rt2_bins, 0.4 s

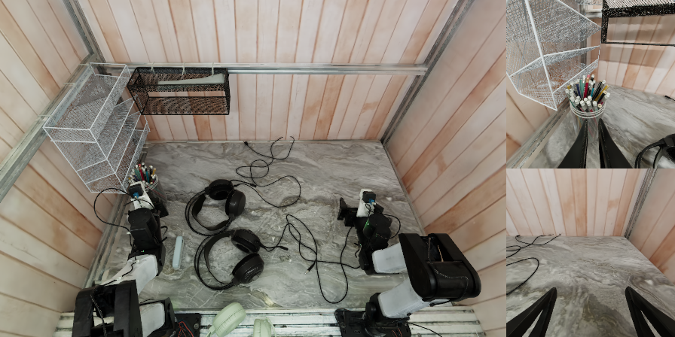R 364 -318 98, 97 -7 -21, -6 -100 3, 94. L 356 390 171, 94 32 -13, 33 -94 4, 14. Camera -108 55 889, 62 -1 -79, -1 -100 0

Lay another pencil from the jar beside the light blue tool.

0 128 128 128 128 128 128 0 142 131 126 121 121 125 214
